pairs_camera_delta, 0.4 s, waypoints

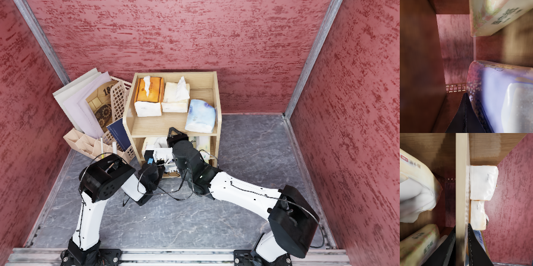R -96 -3 764, -36 -66 66, -4 -69 -72, 19. L -155 83 997, 23 -69 69, -3 70 71, 0. Camera 905, 0 -64 -77

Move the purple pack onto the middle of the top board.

R: position x=+0 y=+2 z=+3 rotation rx=-0.3 ry=+0.4 rz=-0.3 grip=-12 | L: position x=+5 y=+13 z=+13 rotation rx=-5.2 ry=+0.2 rz=+1.9
